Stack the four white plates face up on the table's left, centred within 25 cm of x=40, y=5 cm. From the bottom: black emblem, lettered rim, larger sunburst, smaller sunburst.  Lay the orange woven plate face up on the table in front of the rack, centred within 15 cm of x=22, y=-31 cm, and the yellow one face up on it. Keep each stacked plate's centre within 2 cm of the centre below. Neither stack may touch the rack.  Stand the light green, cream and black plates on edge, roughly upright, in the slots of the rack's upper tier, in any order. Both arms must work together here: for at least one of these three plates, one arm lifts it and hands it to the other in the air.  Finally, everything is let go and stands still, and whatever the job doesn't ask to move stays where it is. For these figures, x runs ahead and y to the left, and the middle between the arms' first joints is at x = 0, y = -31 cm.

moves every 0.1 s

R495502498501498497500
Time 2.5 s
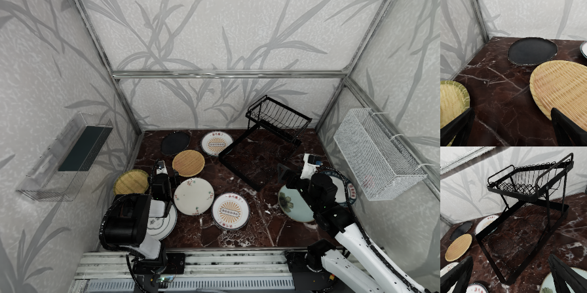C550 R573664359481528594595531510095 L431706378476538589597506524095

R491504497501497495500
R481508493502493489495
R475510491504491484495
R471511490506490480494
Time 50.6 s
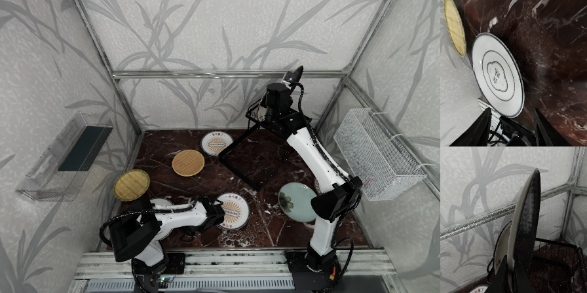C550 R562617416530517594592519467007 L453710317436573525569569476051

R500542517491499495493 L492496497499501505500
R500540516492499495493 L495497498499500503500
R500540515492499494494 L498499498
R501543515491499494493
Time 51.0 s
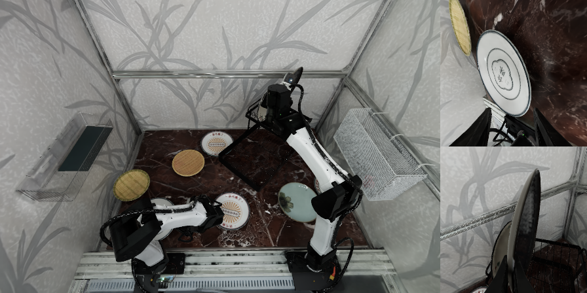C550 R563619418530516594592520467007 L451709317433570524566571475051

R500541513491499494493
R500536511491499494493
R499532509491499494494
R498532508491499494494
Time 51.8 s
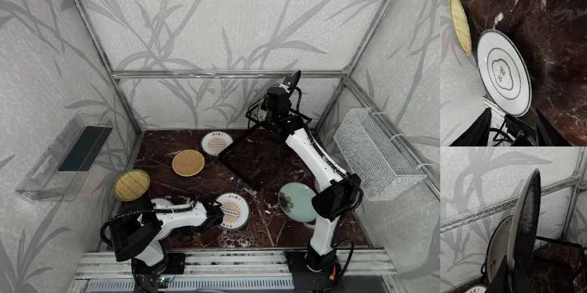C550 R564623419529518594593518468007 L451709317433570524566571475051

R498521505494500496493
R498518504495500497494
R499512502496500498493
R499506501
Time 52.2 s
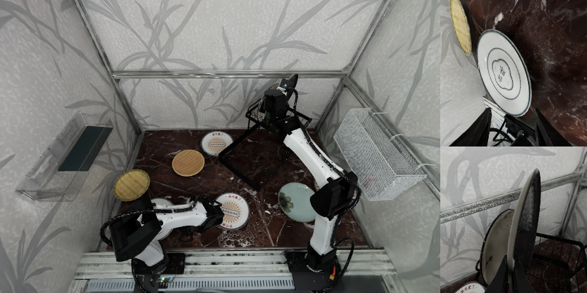C550 R563628421530522593593513467007 L451709317433570524566571475051

hold
R501498499
R501496499
R501496499
R500496499
R500496499
R501496499
R501496499
R501496499
R501496499
R500496499
R500497499
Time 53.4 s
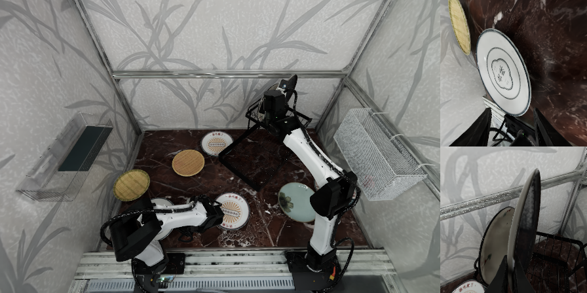C550 R563630421530523593594512467007 L451709317433570524566571475051

R501497499
R501497499
R500497499 L499502501
R500497499 L498505501
R500497499 L495511502
R501497499 L493517503
R500497499 L492521504
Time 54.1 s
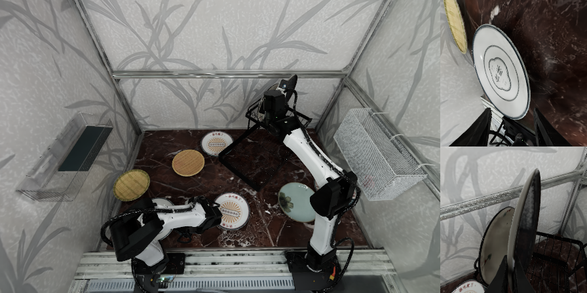C550 R563630421530523593594512467007 L449712316433570523566571476051

R500497499 L493523506
R501497499 L492519509501503500500
R501497500 L491515511501503500500
R501497500 L489509514502504500500
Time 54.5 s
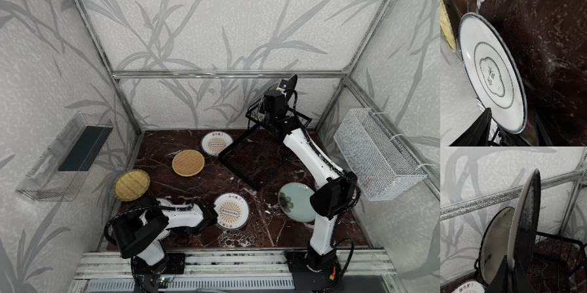C550 R563630421530523593594512467007 L446718316432571520567570475051

R500497499 L488505515502504500500
R500499500 L492501513503505500500
L498501510503504499500
L502501509503504499460
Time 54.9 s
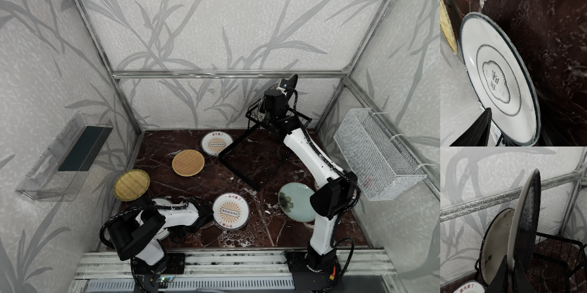C550 R563629421530523593594512467007 L442719317432570521566571475051

L503501508503503499460
L502500507502503500469
L500499505501503501489
L499499504501502501495
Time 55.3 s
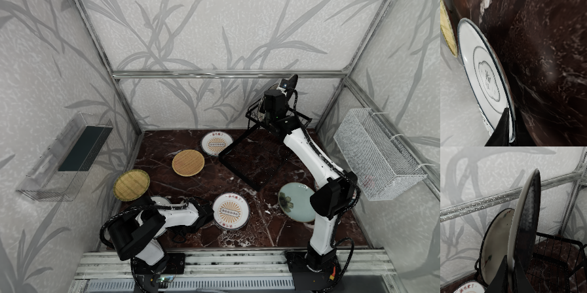C550 R563629421530523593593512467007 L443719319433571523566571475006

L500500503501501500495
L501500502501500499495
R500503501502500501494 L502501502
R500505502503500501494 L502501502
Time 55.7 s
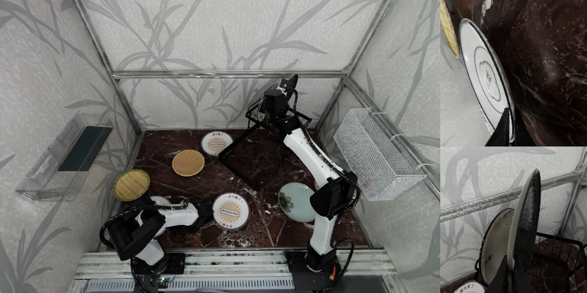C550 R563629421530522593593513467007 L442719319432570524565572474005

R501517503503501501493 L502495501
R502528503 L502490501
R502532501 L502479500
R503525499503500502494 L501471500
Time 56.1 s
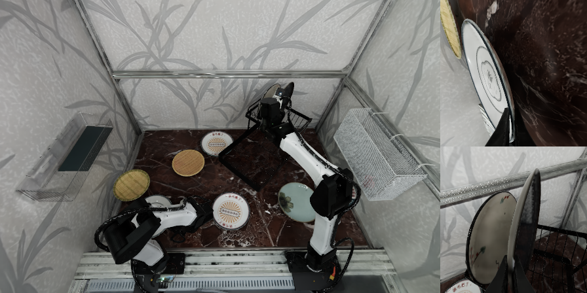C550 R563641423531524592593510466007 L443717320435571526567570476005

R503511498505500503493 L500470499
R502502497506500503493 L496471496497500504496
R501498496506499503493 L491473493495500507496
R500499496505499503493 L490474492495500507496
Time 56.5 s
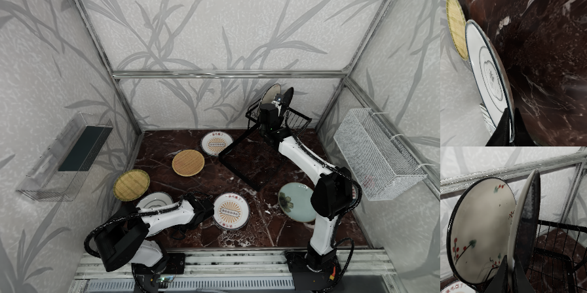C550 R564646423533523592593510464007 L445711321437573527569569477005

R500502496503498502493 L491476493496500506496
R499503496502498502493 L492477493496500506496
R499504496502498502493 L492479494496500506496
R499504496502498502493 L493480494496500505496
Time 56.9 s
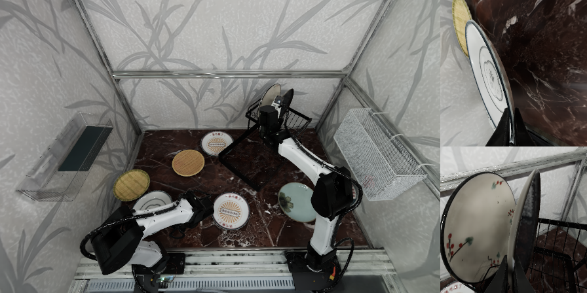C550 R564648423533523592593511464007 L444707321436573526569569476005

R499504496502498502493 L493480495497500505496
R499502496501498501493 L493481495497500505496
R498502496 L493484495497500505496
R498502496 L493487495497500505496
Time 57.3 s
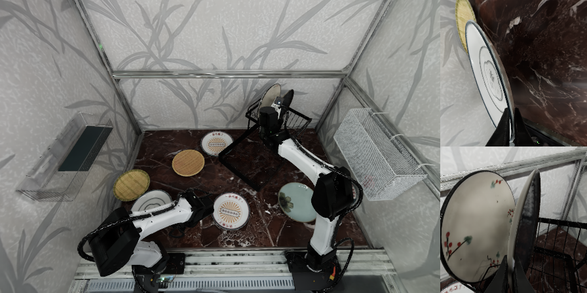C550 R564649422533522592592511464007 L444705321436573526569569476005

R499502497 L493489495497500505496
R499502497 L494489496497500505496
R499502497 L494489496498500505496
R499502497 L494491496498500504496
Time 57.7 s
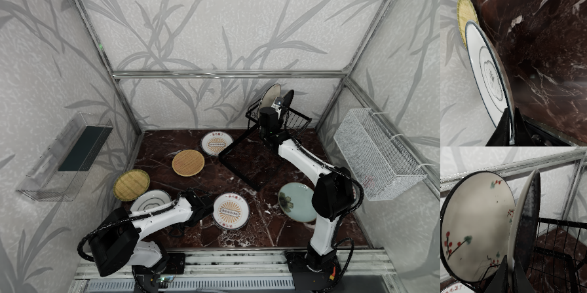C550 R564649422533522592592512464007 L444703320435572525568569476005

R499502498 L494493496498500504496
R498502499 L496495497
R498502499 L498497499
R499502500
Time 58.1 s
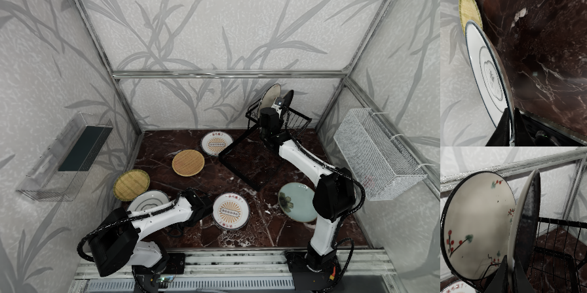C550 R564649422532522592593513465007 L443702319433571523566571474005

R500502500
R500502500
R499502500
R499502500
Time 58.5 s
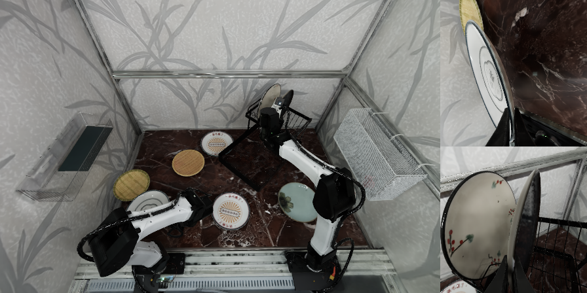C550 R564649422532522592593513465007 L443702319433571523566571474005

R500502500
R500502500
R500502500
R500502500
R500502500
R500502500
R500502500
R500502500
R500502500
R500502500
R500502500
R500502500500500500523
R499502500500500500523
R500503500499500500518
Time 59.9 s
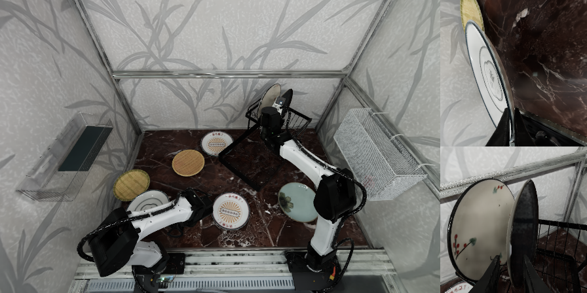C550 R564646421531519593593515466028 L442702319433570523566571475005

R500509501
R499514502496500498500
R498515502496500498500
R497513496496500498500
R496512490496500498500
R493511477495500498500
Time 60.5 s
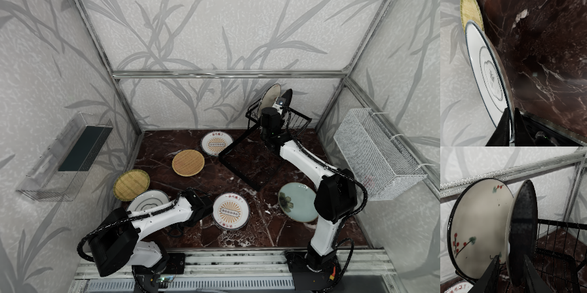C550 R564648420531521593593514466029 L443702319433570523566571475005

R489504464496500498500
R492505456494499495500
R498510456491499492500
R504517465490500491500
